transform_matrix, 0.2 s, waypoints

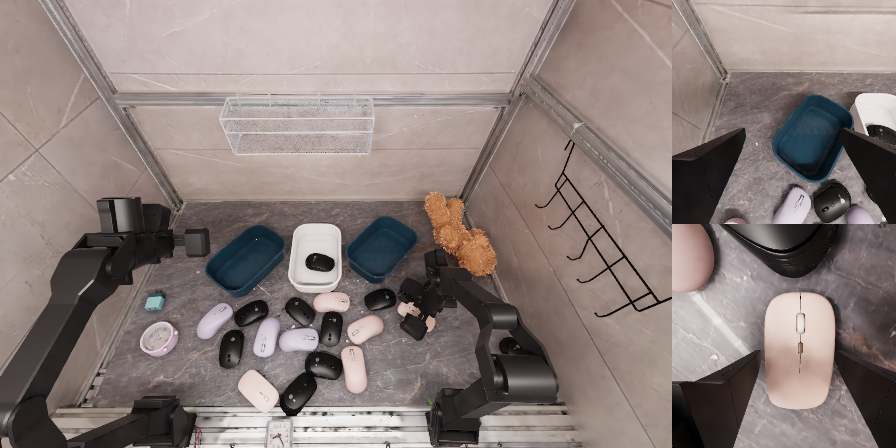R 269 -299 19, 8 11 -99, 79 -62 0, 68. L 356 305 283, 76 -1 -65, 0 -100 1, 86. Camera -48 -56 803, 65 -1 -76, -1 -100 0
right matrix: 0.610 0.788 0.081 0.269 0.781 -0.616 0.106 -0.299 0.133 -0.001 -0.991 0.019; gripper: 0.068
left matrix: 0.654 -0.004 0.756 0.356 0.005 -1.000 -0.010 0.305 0.756 0.010 -0.654 0.283; gripper: 0.086

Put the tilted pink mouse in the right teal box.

right gripper: 0.045
left matrix: 0.654 -0.005 0.757 0.356 0.005 -1.000 -0.010 0.305 0.757 0.010 -0.654 0.283
